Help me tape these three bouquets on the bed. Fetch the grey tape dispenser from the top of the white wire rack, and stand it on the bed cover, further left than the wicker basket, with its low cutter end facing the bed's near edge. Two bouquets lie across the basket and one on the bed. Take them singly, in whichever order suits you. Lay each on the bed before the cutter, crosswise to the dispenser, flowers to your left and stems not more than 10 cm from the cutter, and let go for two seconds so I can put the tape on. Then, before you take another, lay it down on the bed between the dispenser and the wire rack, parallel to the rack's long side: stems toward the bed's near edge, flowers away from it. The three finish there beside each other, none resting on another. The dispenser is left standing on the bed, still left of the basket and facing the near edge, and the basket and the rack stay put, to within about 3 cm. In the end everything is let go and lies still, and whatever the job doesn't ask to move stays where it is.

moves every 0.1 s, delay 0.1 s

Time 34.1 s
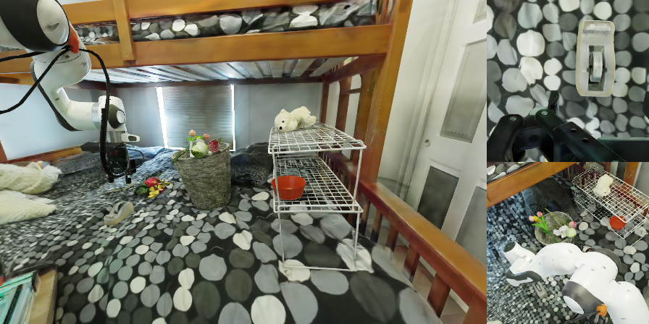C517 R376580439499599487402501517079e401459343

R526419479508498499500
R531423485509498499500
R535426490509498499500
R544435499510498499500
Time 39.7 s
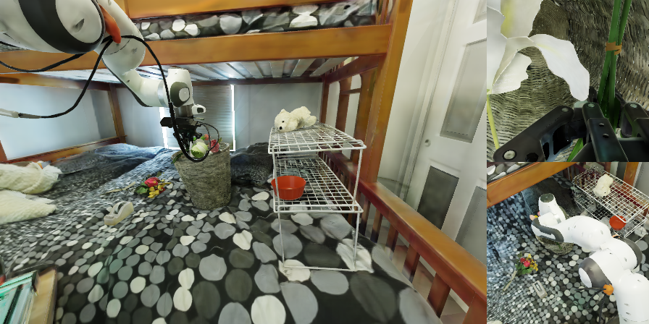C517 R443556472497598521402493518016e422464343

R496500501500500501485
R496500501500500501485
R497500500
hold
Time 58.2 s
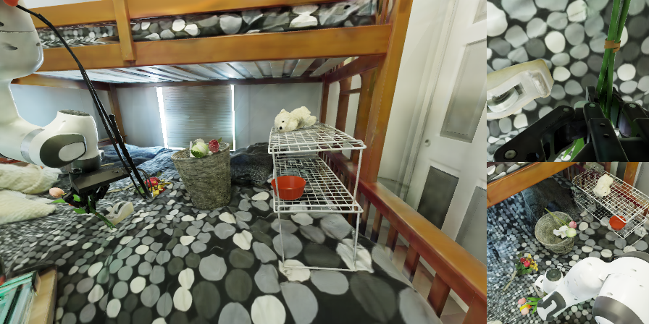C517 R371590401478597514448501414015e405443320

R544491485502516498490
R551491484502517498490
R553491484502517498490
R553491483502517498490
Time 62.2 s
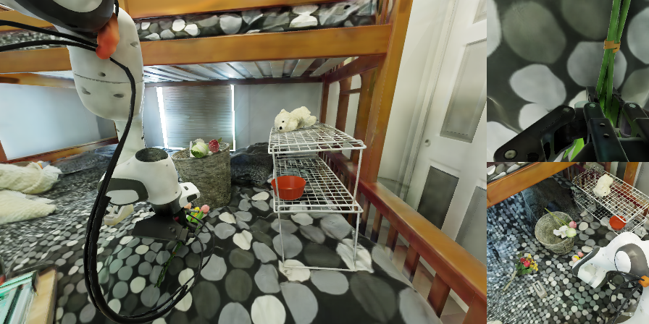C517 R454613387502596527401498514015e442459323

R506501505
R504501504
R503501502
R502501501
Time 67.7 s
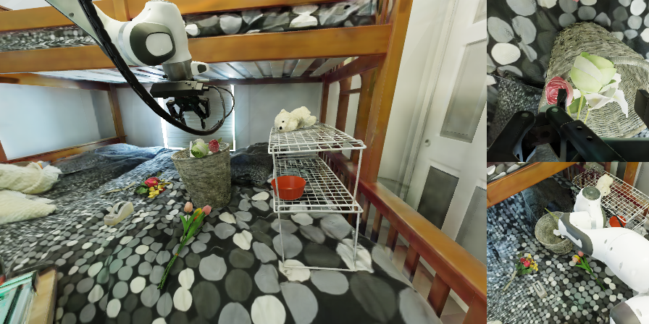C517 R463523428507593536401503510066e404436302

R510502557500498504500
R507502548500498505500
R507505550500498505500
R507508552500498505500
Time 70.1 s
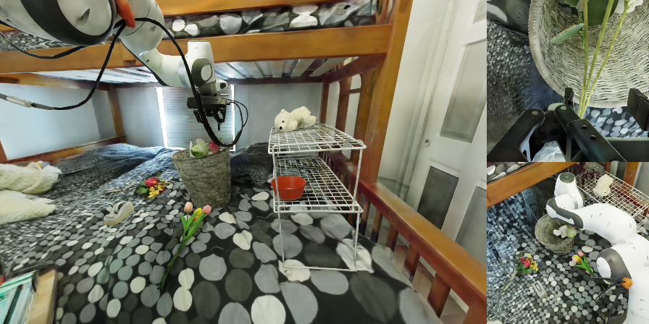C517 R472531475503592540400500507055e433462335

R502509506
R501509505
R501507506
R501505505
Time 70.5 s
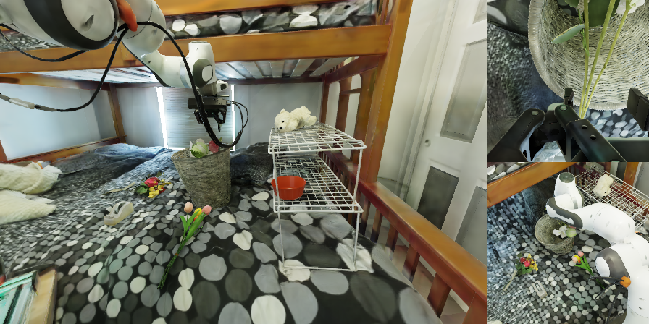C517 R472532475502592539400500507055e434463336

R501502503
hold
R501498499
R500498498
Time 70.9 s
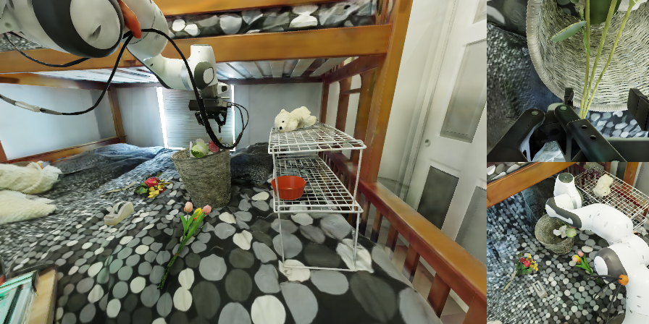C517 R472534477502592538400499507055e434465338

R500498498
R499499498
R499500498
R499500498
R499500498
R499500498
R499500498
R499500498
R499500498
R499500498
R499500498
R499500498
R499499498
R499499498
hold
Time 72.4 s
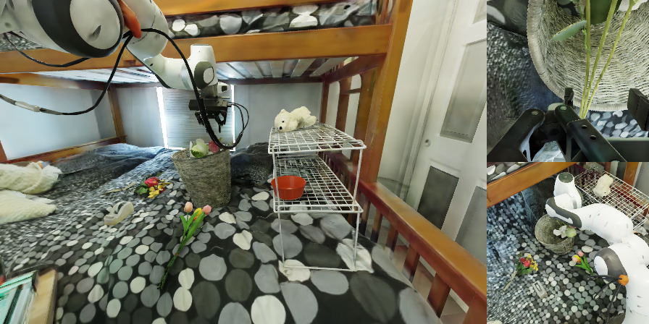C517 R472534477502592538400499506055e434465337

hold
hold
hold
hold
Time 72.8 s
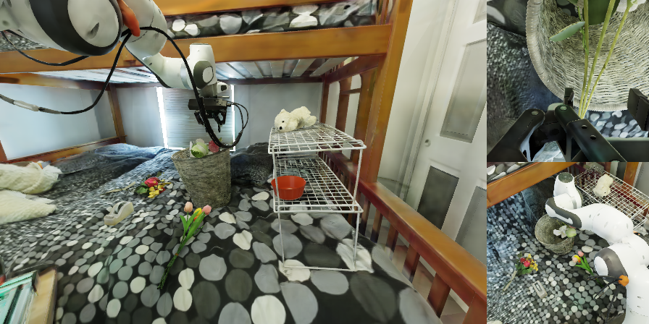C517 R472533476502593538400499506055e434464337

hold
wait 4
R498513509500505500500
R496525516499510500500
R496526518499510500500
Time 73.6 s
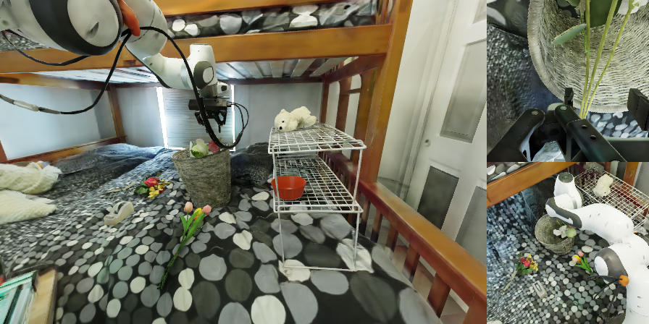C517 R472534476502593537400499508055e434464337

R498535523500508499500
R502541527501505499500
R506539527502504499500
R508536527502503500500
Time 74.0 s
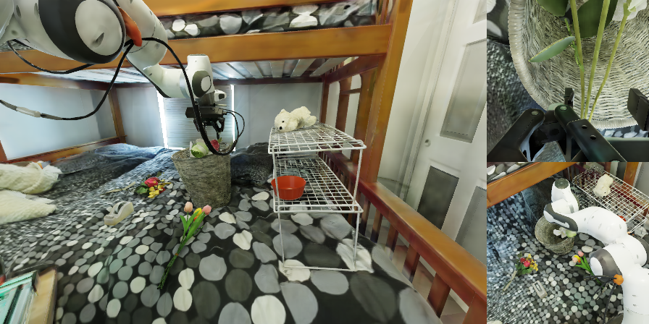C517 R470543478504594535401500513055e433468341

R507526525502503500500
R506517522502503500500
R505509519502503499460
R504505517502503499460
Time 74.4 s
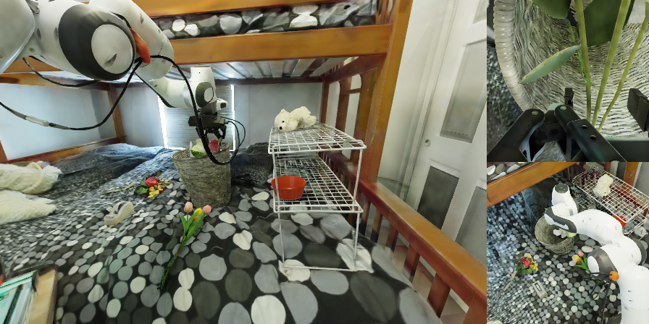C517 R471551481504594535401499513054e434473344

R504503515502503499460
R504503513502503499460
R504504512502503499468
R503505512501503499472
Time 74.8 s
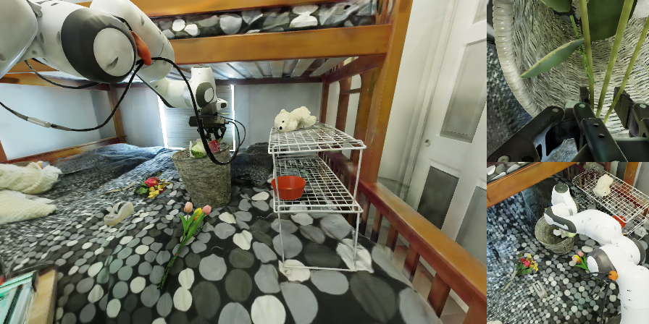C517 R471551482504593535401499513029e434474345

R503504512502502499472
R502504510501502500472
R501505507
R500505504
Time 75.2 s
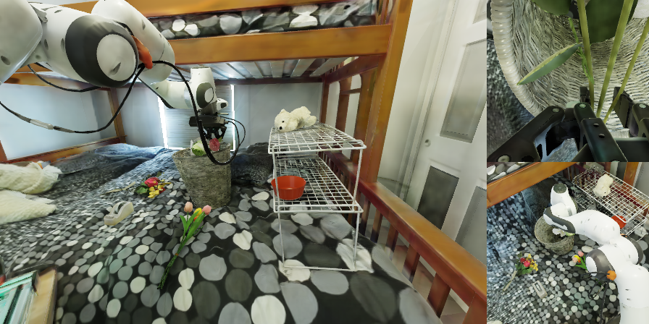C517 R472551484506593536401500515028e434475346

R499505502
R498505501
R496494495
R494483491
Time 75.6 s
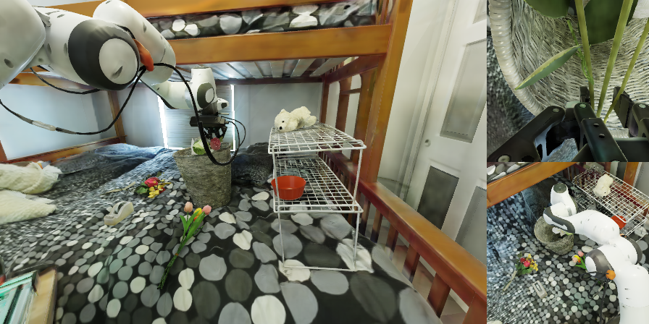C517 R472550485506593537401500516028e434476347

R492466483
R489448476
R489452475
R488465474
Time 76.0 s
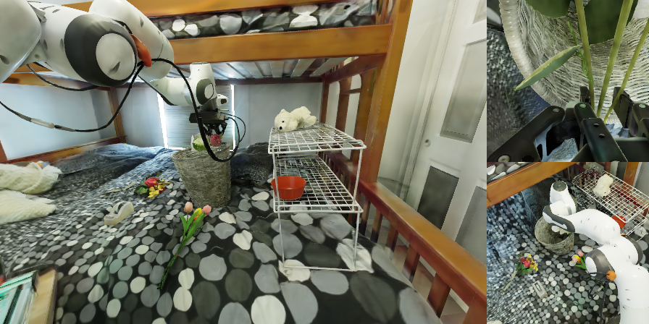C517 R473544486507592539401501516028e433474346

R489482476497499502490
R490493478497499503490
R491497480497499503490
R492496482498499503490
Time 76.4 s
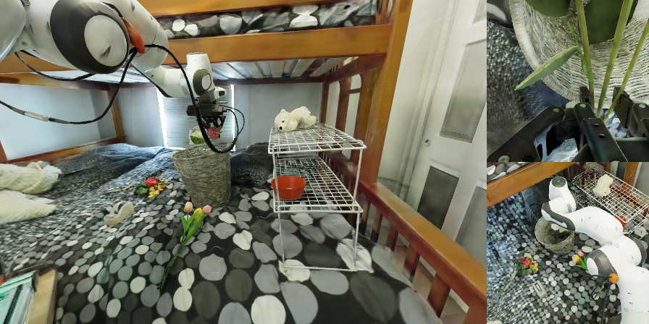C517 R472539484508592538401501516028e432470343

R493494484498499502490
R493496487
R493501490498498500490
R494505494
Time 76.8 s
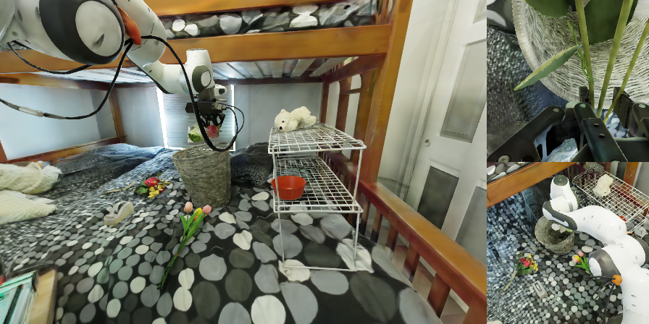C517 R471536480506592538401500517028e432467341

R497506498
R500504501
R502502503
R503500504
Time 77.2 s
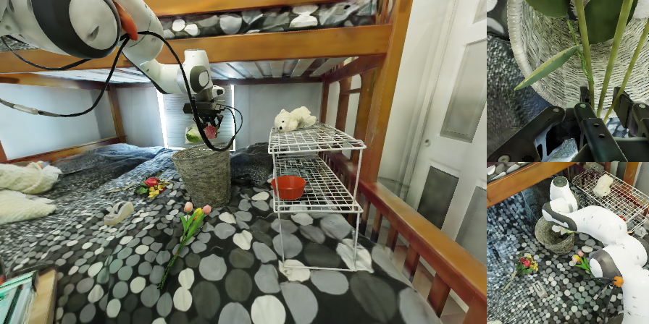C517 R469537478506593536401500516028e431465340

R503499505
R502499505
R502499505
R501499505
R501499505
R501500505
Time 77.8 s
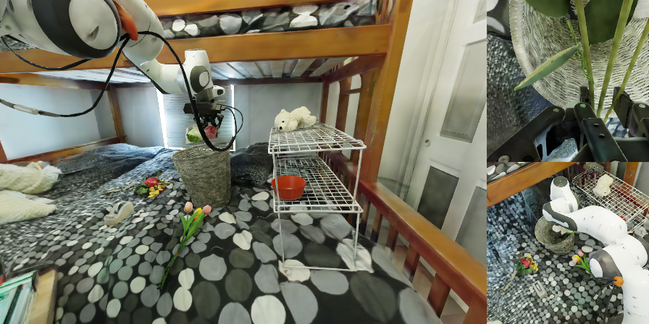C517 R470537478506593536401500515028e431465340

R501500504
R501501504
R500502503
R500502503
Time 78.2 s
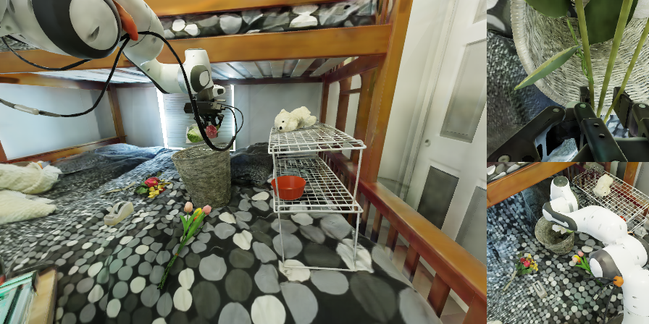C517 R470537479506593537401500516028e431465340

R499502502
hold
hold
hold
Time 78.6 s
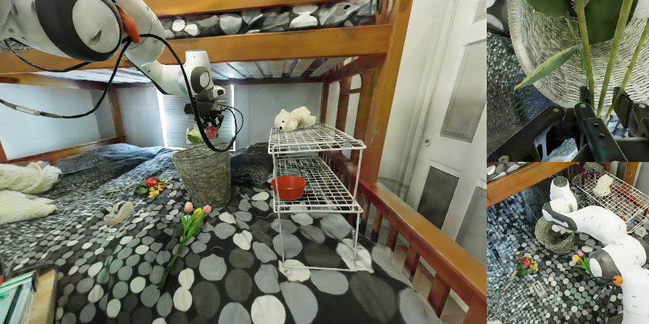C517 R470538479506593537401500515028e431466340

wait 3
R488500490499504500490
R476499482499509500490
R465499473499513500490
R470498472498511500490
R468496464497513499490
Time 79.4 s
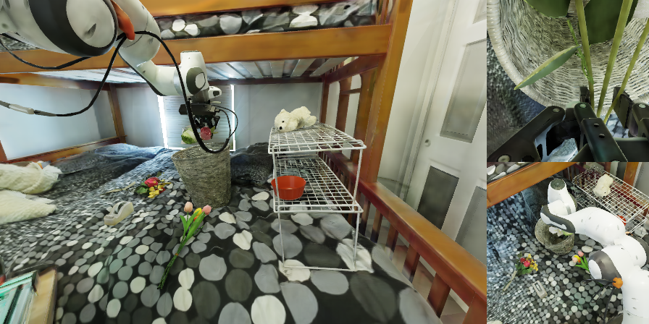C517 R464538479506593538402498520028e429464339

R469496459497514499490
R465497455497516498490
R474498461498513498490
R472498459498514497490
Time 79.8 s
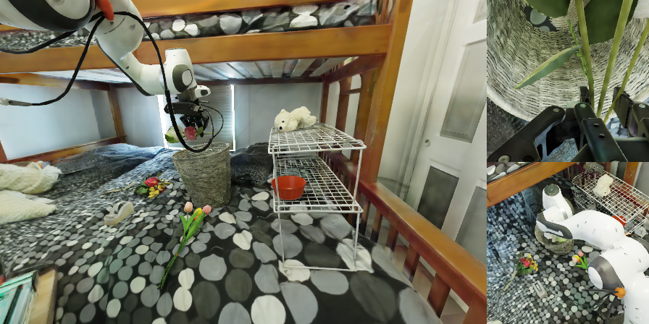C517 R454537474508593535405497531028e423457335

R472498457498515497490
R467499454498516498490
R474499461498513498490
R473498460498513498490
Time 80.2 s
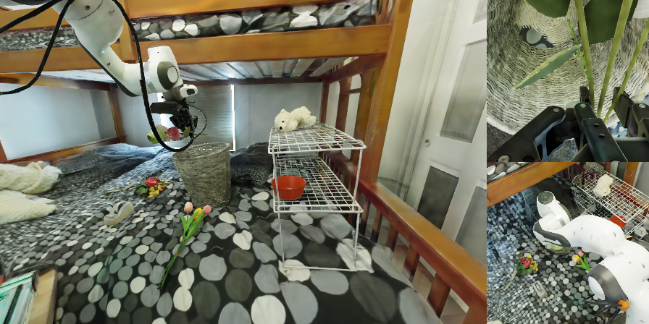C517 R444537467512594533409497541028e417451330

R473498459498514497490
R468499456498516497490
R476499462499513497490
R474499460499513498490
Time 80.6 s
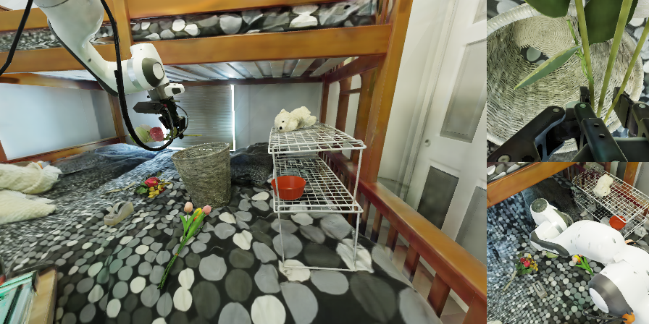C517 R435536461515594531414497551028e412446325

R474499458498515498490
R470500455498516498490
R477500461498513497490
R475502459497514497490
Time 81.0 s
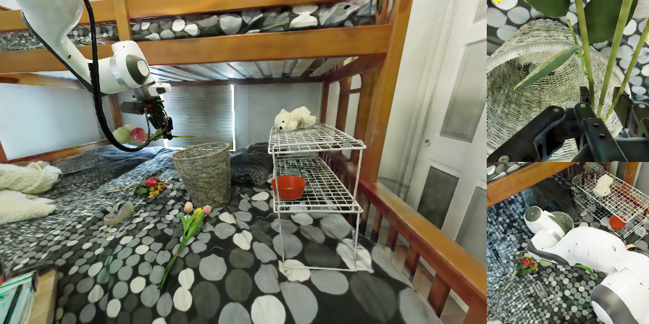C517 R425536454518594529420496560028e408443320

R474504457497515497490
R470506455497517498490
R477505461497513497490
R476507461498514497490
